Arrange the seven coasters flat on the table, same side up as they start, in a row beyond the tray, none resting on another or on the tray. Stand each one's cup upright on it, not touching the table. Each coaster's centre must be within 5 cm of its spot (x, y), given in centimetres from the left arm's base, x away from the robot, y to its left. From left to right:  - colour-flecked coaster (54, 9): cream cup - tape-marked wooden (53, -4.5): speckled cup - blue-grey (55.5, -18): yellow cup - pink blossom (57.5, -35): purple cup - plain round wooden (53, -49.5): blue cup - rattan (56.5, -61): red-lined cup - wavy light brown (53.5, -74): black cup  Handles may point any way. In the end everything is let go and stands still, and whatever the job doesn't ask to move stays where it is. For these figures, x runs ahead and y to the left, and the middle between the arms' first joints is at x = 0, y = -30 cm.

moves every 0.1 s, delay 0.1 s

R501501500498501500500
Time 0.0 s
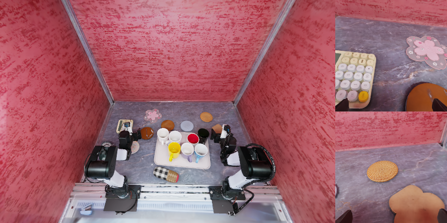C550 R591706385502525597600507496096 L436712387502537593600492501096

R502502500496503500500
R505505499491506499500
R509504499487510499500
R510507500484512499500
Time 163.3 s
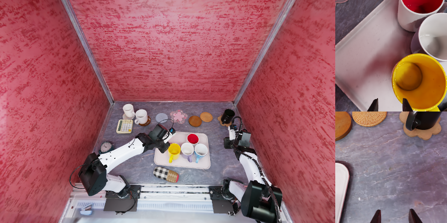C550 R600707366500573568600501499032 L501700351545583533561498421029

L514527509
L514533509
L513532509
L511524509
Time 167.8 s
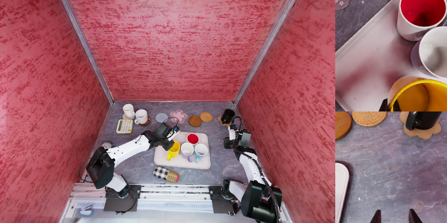C550 R600707366500573568600501499032 L507701355544584533561498421009

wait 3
L497500508501498500492
L494500516501497500492
L490499528501494500492
L485498540501492500492
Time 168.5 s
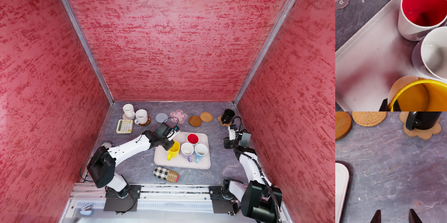C550 R600707366500573568600501499032 L507702357543584533562498422009

L484496542501492499492
L484497541501493499492
L485497539501494500492
L486498539500494500492
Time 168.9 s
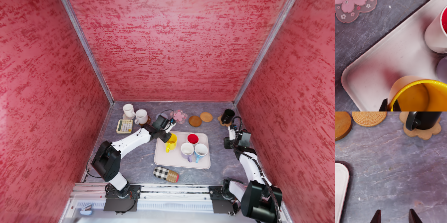C550 R600707366500573568600501499032 L502702370540584538570499429009

L485498540500494500492
L483499540500493500492
L483501537499494500492
L482501537498493500492
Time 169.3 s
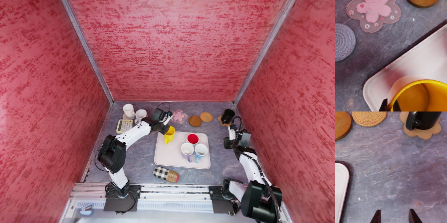C550 R600707366500573568600501499032 L497701385537583542576499435009

L482501537498493500492
L482502535498493501492
L481502535498493501492
L480503535497493501492
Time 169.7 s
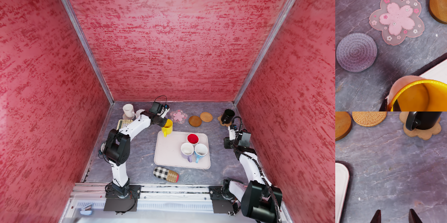C550 R600707366500573568600501498032 L493701399534582546581499442009

L480503534497493501492
L478504535497492501492
L479504534496492501492
L479504533496492501492
